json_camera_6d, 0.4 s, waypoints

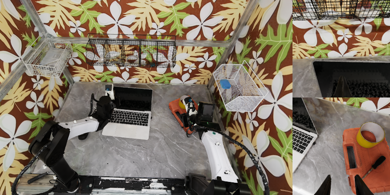R 217 100 811, -23 -11 97, 95 -25 19, 40. L -200 -33 890, 5 -68 73, 100 6 -2, 0. Camera 888, 0 -61 -79
{"right": {"position": [0.217, 0.100, 0.811], "rotation": [-0.219, -0.962, -0.162, 0.949, -0.248, 0.193], "gripper": 0.040}, "left": {"position": [-0.200, -0.033, 0.890], "rotation": [0.026, -0.732, -0.681, 0.998, 0.056, -0.021], "gripper": 0.000}}

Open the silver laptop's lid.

{"right": {"position": [0.236, 0.102, 0.811], "rotation": [-0.109, -0.975, -0.194, 0.986, -0.131, 0.101], "gripper": 0.040}, "left": {"position": [-0.200, -0.034, 0.890], "rotation": [0.023, -0.728, -0.685, 0.998, 0.055, -0.025], "gripper": 0.000}}
